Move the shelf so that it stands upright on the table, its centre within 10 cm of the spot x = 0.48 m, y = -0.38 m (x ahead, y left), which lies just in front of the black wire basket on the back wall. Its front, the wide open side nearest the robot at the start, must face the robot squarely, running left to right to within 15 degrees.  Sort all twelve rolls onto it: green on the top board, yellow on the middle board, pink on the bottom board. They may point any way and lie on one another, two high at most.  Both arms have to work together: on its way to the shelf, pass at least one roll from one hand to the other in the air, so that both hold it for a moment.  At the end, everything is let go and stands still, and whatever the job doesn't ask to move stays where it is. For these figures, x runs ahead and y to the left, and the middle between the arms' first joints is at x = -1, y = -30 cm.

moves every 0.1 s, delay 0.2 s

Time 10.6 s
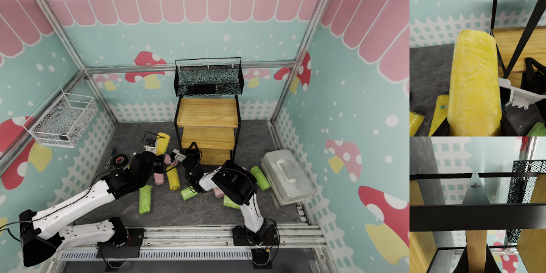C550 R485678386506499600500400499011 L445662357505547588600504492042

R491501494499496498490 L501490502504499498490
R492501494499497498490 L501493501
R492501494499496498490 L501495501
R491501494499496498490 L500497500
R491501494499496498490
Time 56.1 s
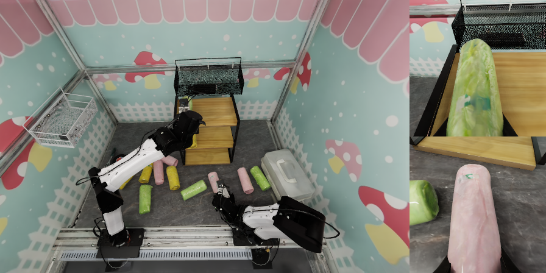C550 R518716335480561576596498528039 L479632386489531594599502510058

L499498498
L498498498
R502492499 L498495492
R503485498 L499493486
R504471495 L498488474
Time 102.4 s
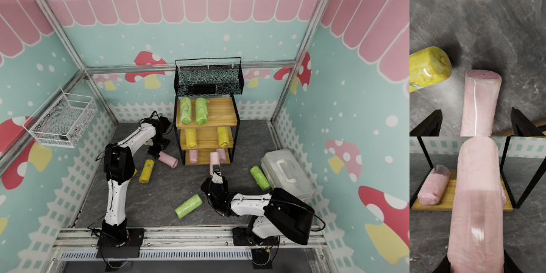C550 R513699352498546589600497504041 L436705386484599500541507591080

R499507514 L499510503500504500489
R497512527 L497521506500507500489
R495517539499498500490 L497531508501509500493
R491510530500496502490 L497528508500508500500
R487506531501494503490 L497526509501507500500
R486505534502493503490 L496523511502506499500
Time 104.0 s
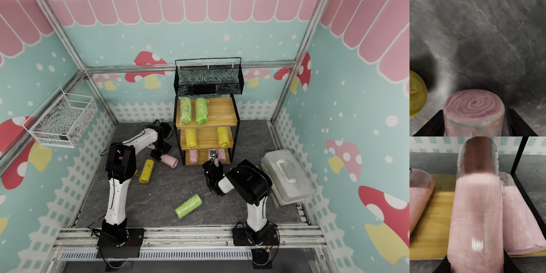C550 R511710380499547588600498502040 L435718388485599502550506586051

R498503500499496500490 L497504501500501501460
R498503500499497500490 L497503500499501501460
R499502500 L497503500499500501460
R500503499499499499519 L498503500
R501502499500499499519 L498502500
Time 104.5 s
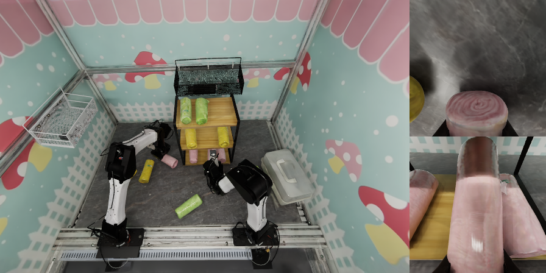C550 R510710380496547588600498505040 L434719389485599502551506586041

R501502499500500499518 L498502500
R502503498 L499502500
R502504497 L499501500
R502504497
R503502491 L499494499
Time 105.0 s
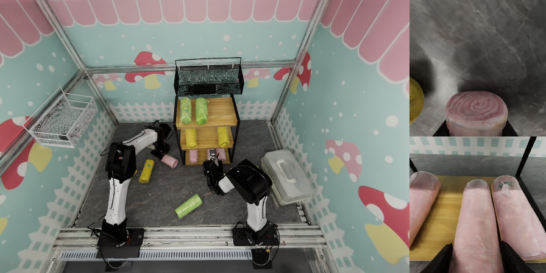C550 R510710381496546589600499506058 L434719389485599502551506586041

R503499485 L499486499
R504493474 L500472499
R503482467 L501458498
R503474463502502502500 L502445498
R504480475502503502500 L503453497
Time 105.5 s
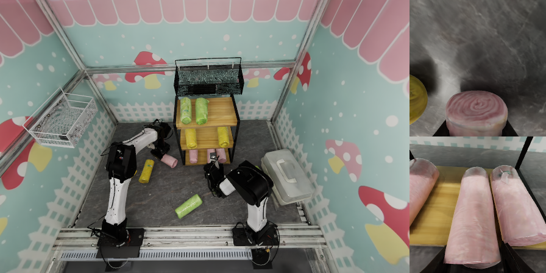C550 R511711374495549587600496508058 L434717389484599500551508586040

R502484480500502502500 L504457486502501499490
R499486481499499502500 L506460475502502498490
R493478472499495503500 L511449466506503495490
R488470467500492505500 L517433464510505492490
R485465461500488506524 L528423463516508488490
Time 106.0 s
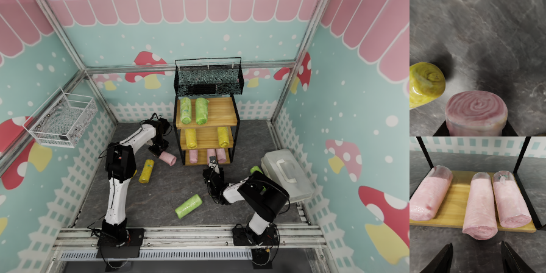C550 R509703365490547588599499512058 L433709385483598497551511585040

R491479471498492503523 L527438475515507489490
R491482467497490502512 L530444472515508487490
R489482461496487502500 L537450473516509484490
R484472452496482505500 L546448467518512481490
R486469453497482506500 L552447471521512480490
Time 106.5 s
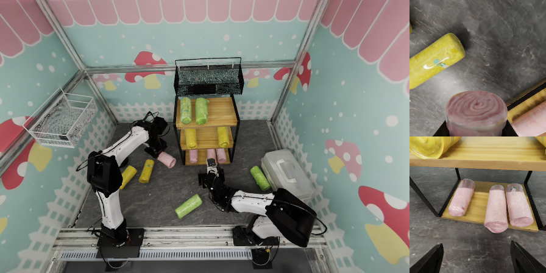C550 R502690353474543586596505527081 L439692373491599510558497581040

R488476457496483505500 L553450476521512479490
R490486466496486502500 L545460484518509481490
R490486471496487502500 L542468488516508482490
R490484476497489503500 L540471490515507483490
R490480479498490504500 L538471490515506484490
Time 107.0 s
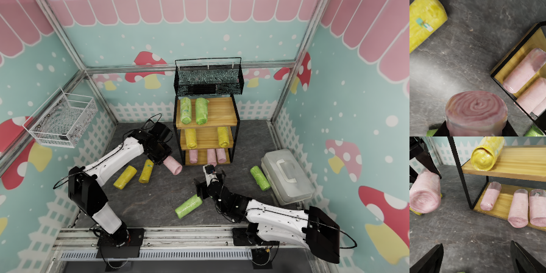C550 R498679338453540578588512547081 L453683362508596525567476570040

R491481482498491505500 L534469492514505485490
R493483486499493504500 L530468494513505485490
R494485488499494504500 L526469496512504486490
R495486490499495504500 L523471495511504487490
R495485491499495504500 L522471494510504488490
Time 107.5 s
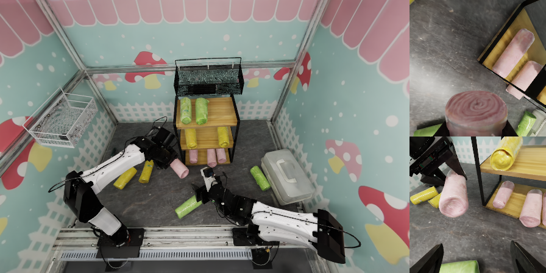C550 R495676333445540573582514555081 L461683359516594531569467565040

R495484492500496504500 L521471494510504488490
R495484492500496504500 L520471495510503488490
R495484492500496505500 L520471494510503488490
R496485493500497504500 L517470495510503489490
R497485495500497504500 L515470497509503490490
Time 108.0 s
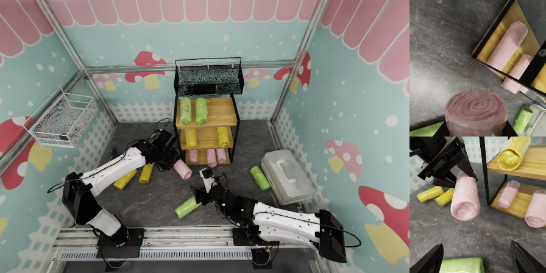C550 R494675330441540570580515558081 L465683358520592534569462561040

R498486496500498504500 L511470498508502490490
R498487497500498504500 L510471498508502490490
R499487497500499504500 L510471498508502491490
R499488498500499503500 L510471497508502491490
R499489498500499503500 L509473497507502492490
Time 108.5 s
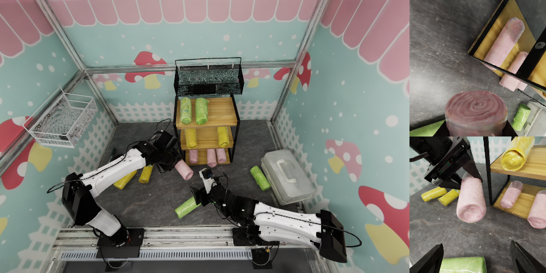C550 R493674329439540569578516560081 L467683358522591536569459560040

R499493499 L507481498504501494490
L504492499502501496490
L503499500
hold
hold
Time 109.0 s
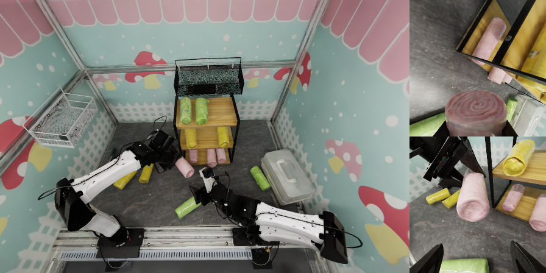C550 R493671329438538568577518561081 L469676357529586541566451556040

hold
hold
R490500511498500498500
R480500522495498496500
R471500531493497495500
R477503521495496496500
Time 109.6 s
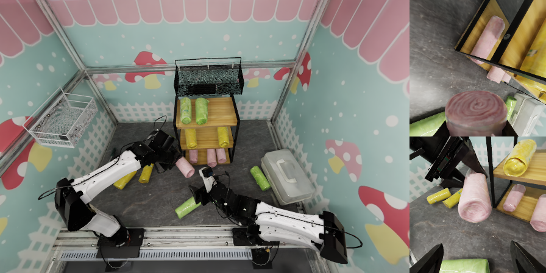C550 R491670332438540568578519560081 L469676357530586541566451556040

R477502516497494497500
R477498518499494499500
R477499520499496499500
R481501517500497499500
R489500507502497500500
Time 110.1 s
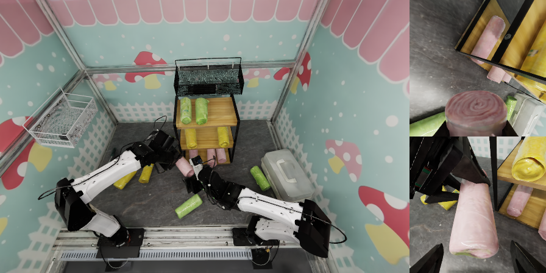C550 R483672341440549563578519560081 L469676357530586541566451556040

R493497504503498501500
R496497503503498501500
R497499503
R498500503502499500460
R498500503502499500460
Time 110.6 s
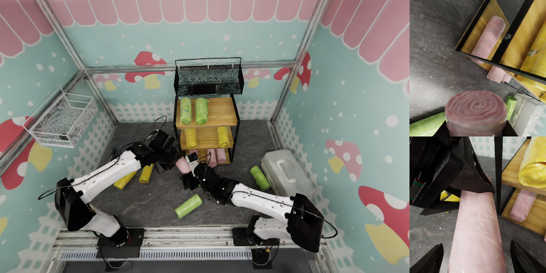C550 R480672343439550561577520561081 L469676357530586541566451556040

R499501502502499499460
R499501501501499500460
R499501501501499500460
R499501500501500500461
R499501500501500500461
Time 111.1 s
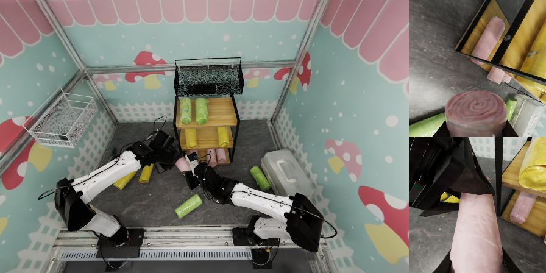C550 R480672344439549562577519561040 L469676357529586542566451556040

hold
hold
hold
hold
hold
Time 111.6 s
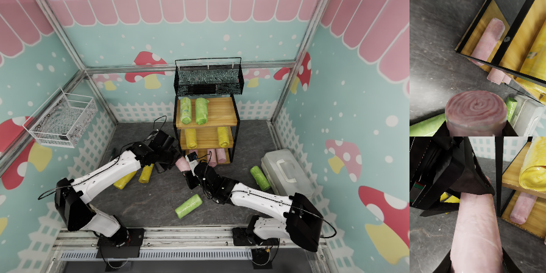C550 R480672344438549562577519562040 L469676358529586542566451556040

hold
L500500499499500500537
L501500499499500500537
L500500499499500500532
hold
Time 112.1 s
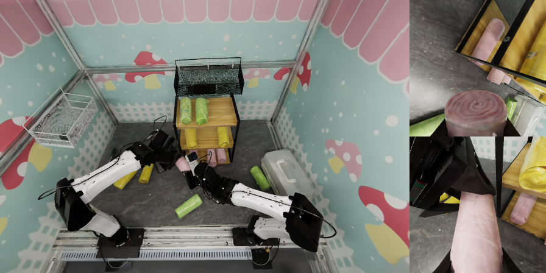C550 R479672345438548562576518562040 L469676357530586541566450556074

R501501499 L498500501
R501501499 L498500501
R501501499 L498500501
R505500495 L496494499
R508500492 L494488496
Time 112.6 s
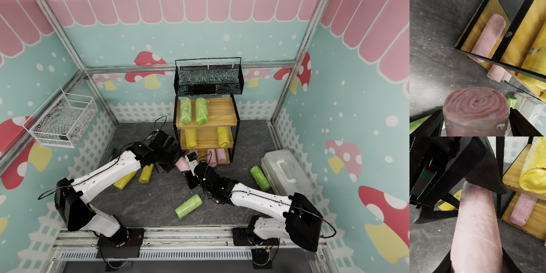C550 R479672345438548562576518562040 L469676357530587540566451556076

R515498484 L489475490
R521495479 L486464485
R523493478 L483459482
R520498487500504499490 L481473485504501502500
R516506495499507498490 L479491488506503505500
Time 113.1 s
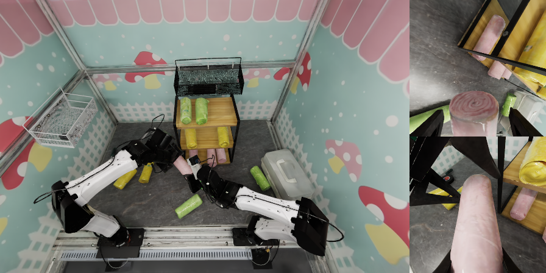C550 R483671338437547561575518564040 L467668353530586540566450556076

R514514502500509497490 L476507492508506508500
R514516504501511497490 L473515494510509511500
R514515508503513498490 L471517498514511511500
R513511511504515499490 L469516503518511511500
R512512516506517500490 L465519506520512513500
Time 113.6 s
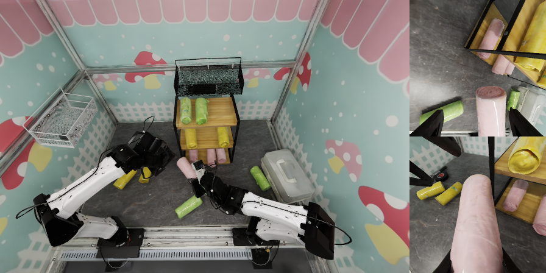C550 R488675337443549565579514559040 L459668348528586543572451549076

R512514518506518500490 L466519508521512514500
R510508515505514501490 L477512511517510511500
R509506517506514502490 L477513511517510511500
R508505519507514503490 L476515512518510512500
R507507517506513502490 L476517510516508511500
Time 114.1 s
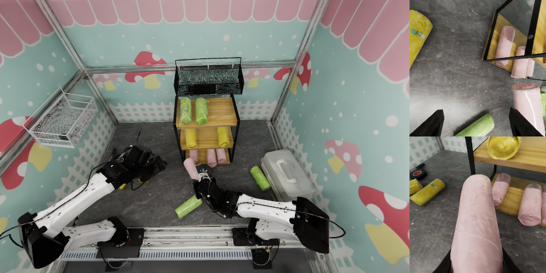C550 R491683340456549575588507547040 L446678346523581554584456531076

R508510518505514501490 L474517510516509513500
R508508520506515502490 L474517512517509514500
R508507518506514503490 L476516510516508513500
R510510519506514502490 L475518509516508515500
R510509520507515502490 L474517511517509516500
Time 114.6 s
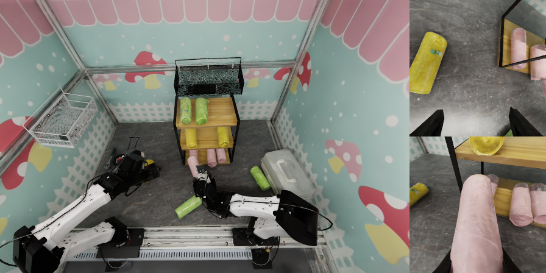C550 R492689345467546583593502536040 L434688347517576562592465517076

R509505519507514502490 L477514511515507513500
R510506519507514502490 L476514510514507514500
R511504518507514503490 L479511511515508514500
R511504517506513502490 L481510509513507513500
R511504514505512502490 L484508508512507512500
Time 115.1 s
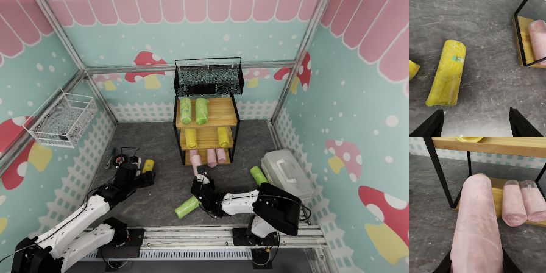C550 R494695351480541589597498523040 L423699348509570571598481506076

R510501513505511502490 L487504509511507510500
R509501512504510502490 L488503508510506509500
R509500511504509502490 L491503507509505508500
R507498509503508502490 L496499507508505505500
R506497508503507502490 L496499506507504504500
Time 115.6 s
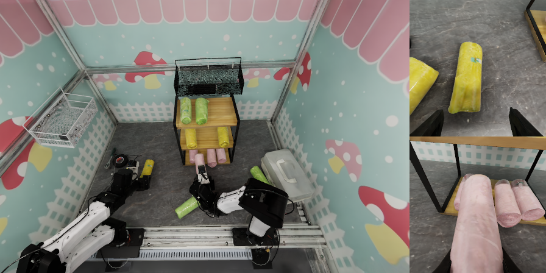C550 R496699354488538592599496514041 L416704349504566575600494500076

R506498508503507502490 L495499506507503504500
R506498508503507502490 L495501505507503504500
R506499509503507501490 L494502504506503505500
R505498509503507501490 L494501504506503505500
R505497508502506502490 L496499504506503503500
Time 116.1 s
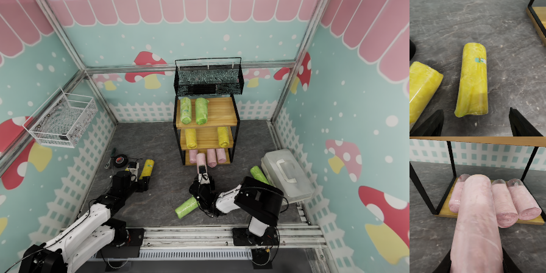C550 R497700354491536593599496511041 L414706349502564577600499497076

R503495507502505502490 L498497504505502502500
R503494506502505502490 L500497504505502500500
R502494506502505502490 L501496504504502500500
R502494505502504502490 L501497504504502500500
R502497504501503501490 L500497504504501500500
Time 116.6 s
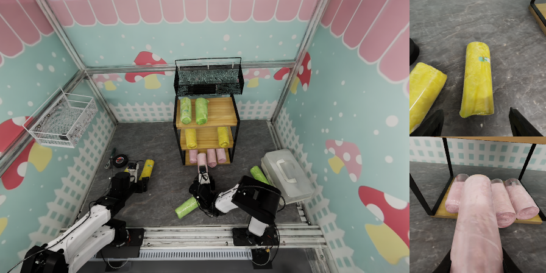C550 R497700355494535593600496508041 L412706349501562578600503496076

R503500502 L500498503503501500500
R502501501 L500498502
L500498501
hold
hold
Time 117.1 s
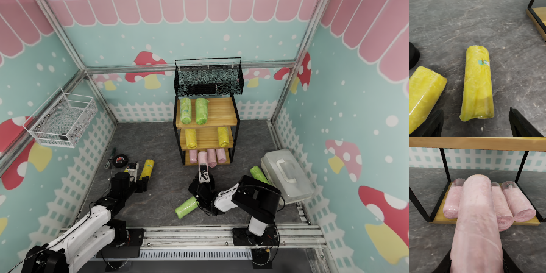C550 R498699357496534594600498505041 L412706350502560580600503495076

hold
hold
R499507514 L500512503
R497512527 L501523506
R494516538 L501531509
R489509527501496502490 L502521509
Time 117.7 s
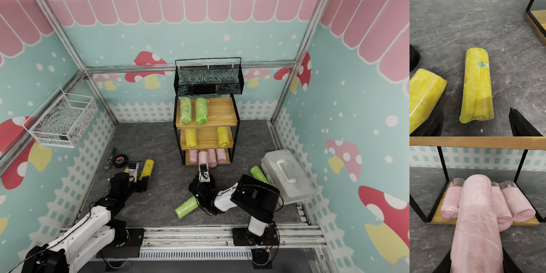C550 R500701360500535594600496502041 L412708351502559580600503495076

R485505528502494503490 L502508514505499498500
R485504531502494504490 L504500519509499498500
R485507534502494503490 L503506517506499498500
R488509536501494502490 L502507513505499499500
R487510535501493501490 L502501513506500498500
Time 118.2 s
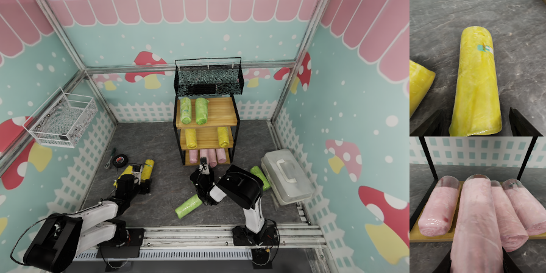C550 R499708374502535593600496499041 L412720352502564577600504494076

R486507529502493501490 L501496512506499498500
R487505522502493501490 L501496508504499499500
R488501510501494501490 L501496505
R490501503500494501490 L501498502
R492500499500494500490 L501500501500500500460
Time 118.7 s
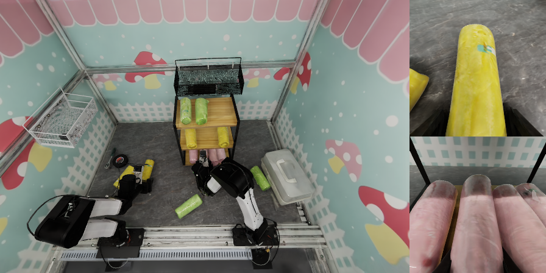C550 R498711385501535594600497500041 L413721355502560580600503495076

R493501499500495500490 L501501500500500500460
R493501499500495500490 L501501500500500499460
R494500499500495500490 L500501500500500499460
R495500499500496500490 L500501500500500500462
R497501499 L500501500500500500462
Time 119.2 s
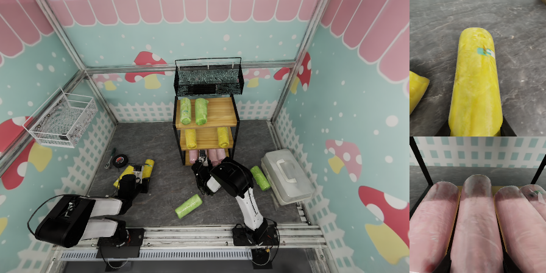C550 R497711386498535594600498503041 L413720356502559580600503495038

R499501499 L500501500499500500462
R500501499500500500519
R501501499500500500519
R501501498500500500517
R502503498
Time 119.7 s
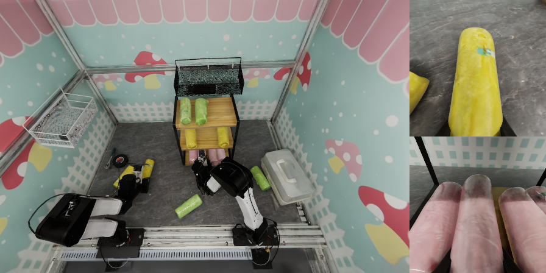C550 R495711386496534594600498505050 L413721356502559580600503495038

R502504498
R501503499
R501500493 L500493498
R502497486 L500485496
R503491475 L499472493
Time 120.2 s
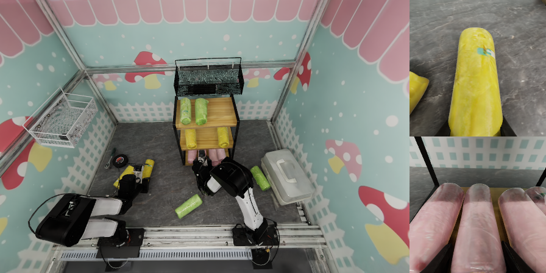C550 R496711385496534594600498505058 L413720356502560580600503495038

R501481468 L499462493
R500471465503502502500 L499458491
R501474476503503503500 L499475490496500501490
R509480487500504501500 L505495486494499501490
R515484495497505499500 L513510484494499501490
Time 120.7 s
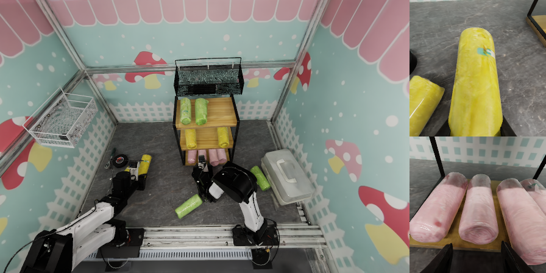C550 R495708373493535593599496509058 L412704355503555584600502495038

R519482494494504498500 L521508484498499501490
R523480494493503497500 L522501487503496500490
R526482492490502495500 L523499487504493500490
R527486490488501494500 L524498487505491500490
R528490488485500493500 L525496489505489500490
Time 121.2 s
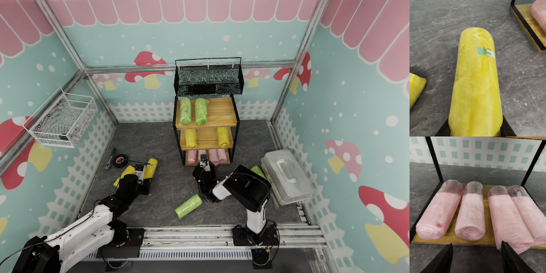C550 R500702372496538592600494507058 L423707348508560580599503488038

R530492486484499492500 L526492492507488500490
R522497488487499493500 L515487500507487499490
R521496488487499493500 L518480503509487497490
R522495488487498493500 L522477504510487496490
R520490491489499494500 L524480501509490497490
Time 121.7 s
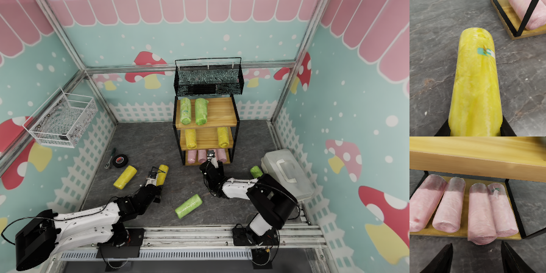C550 R511698369501552585599487507058 L436709341504559580599506490038

R522485491490498495500 L527480501508491497490
R522487490488498494500 L527479502508490498490
R523490490489498494500 L525480503508491499490
R524490489488497493500 L528479502508492499490
R525492487487497493500 L527479503508492500490
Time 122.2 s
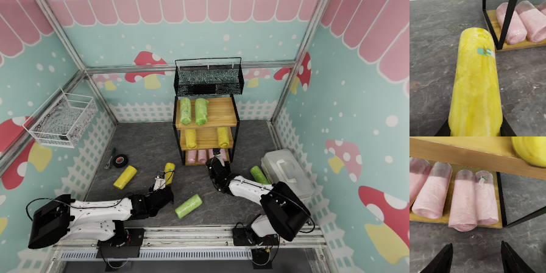C550 R521695367505563577598482509058 L452704339503555583600504493038

R524491488488497494500 L526479503508492500490
R524491488488497494500 L528477504508493500490
R526493487488497493500 L527476505508493501490
R524494487488497494500 L525477506508494502490
R525494487488496494500 L526476507508494503490
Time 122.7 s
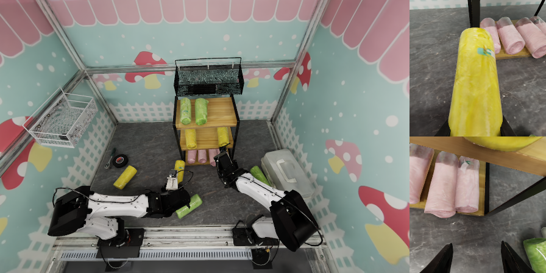C550 R531695364510573567596475512058 L466697340501551586600502498038

R526494487488496494500 L525475507508494503490
R524494489489496494500 L524476507507494504490
R524495489489496494500 L524475508507495504490
R525496489488496494500 L524474509508495504490
R523496490490496495500 L520477509508495505490
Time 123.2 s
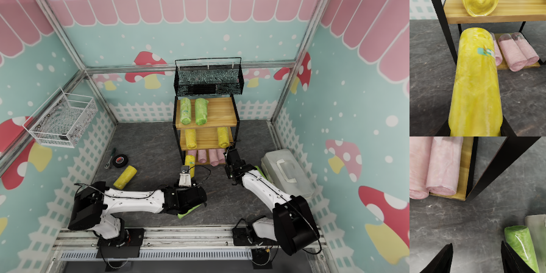C550 R542696361516582556594470517058 L481689342499548588600500501038

R523498490489496494500 L522475509508495505490
R523501490488496494500 L522474510508495505490
R520500492489496495500 L518477510507496505490
R521501492489496495500 L518475511508496505490
R521502492488496494500 L518474512508496506490
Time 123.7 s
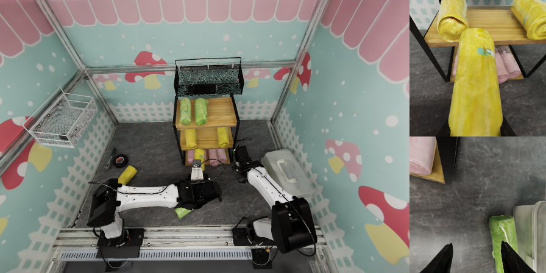C550 R553697359522587545591466522058 L494680346497544590600499503038

R516500494490497495500 L514479511507496506490
R515500496490497495500 L513478512507496506490
R515499496491497496500 L510480512507496507490
R514498497492498496500 L509482512507496507490
R512497497492498496500 L506483512507496507490
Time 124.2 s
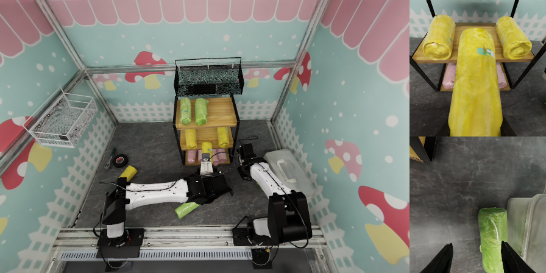C550 R560700358526590535589463528058 L503672349496540591600498505039

R509496499493498497500 L502485513507495507490
R509495499494498497500 L502486513507495507490
R509495499495499497500 L500488513506495507490
R506493499495499497500 L498490512506496507490
R504492500496499497500 L497491511506496506490
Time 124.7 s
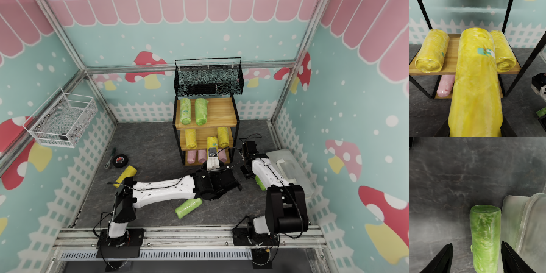C550 R564701359528592529587463532058 L508666352495537593600498506039

R504490501496500497500 L497491510506496506490
R504490500496500497500 L499490511506496505490
R505491500496500497500 L499491511506496505490
R505492499496500497500 L497493509505496505490
R504493497497500497500 L496495508505496505490
